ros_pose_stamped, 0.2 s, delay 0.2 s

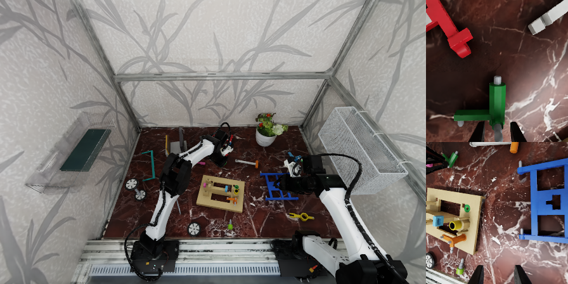R 226 -236 169, 38 41 -83, -1 -89 -45, 27. L 423 12 36, 13 -23 -97, -73 -68 6, 23. Camera -119 46 888, 64 1 -77, 0 -100 -1
right_pose: {position: {x: 0.2256, y: -0.2364, z: 0.1690}, orientation: {x: -0.955, y: 0.050, z: -0.184, w: 0.227}}
right_gripper: {position: 0.0274}
left_pose: {position: {x: 0.4225, y: 0.0124, z: 0.0363}, orientation: {x: 0.911, y: -0.391, z: 0.106, w: 0.079}}
left_gripper: {position: 0.0225}

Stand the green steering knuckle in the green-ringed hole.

right_pose: {position: {x: 0.2255, y: -0.2363, z: 0.1690}, orientation: {x: -0.955, y: 0.050, z: -0.184, w: 0.228}}
right_gripper: {position: 0.0277}
left_gripper: {position: 0.0000}
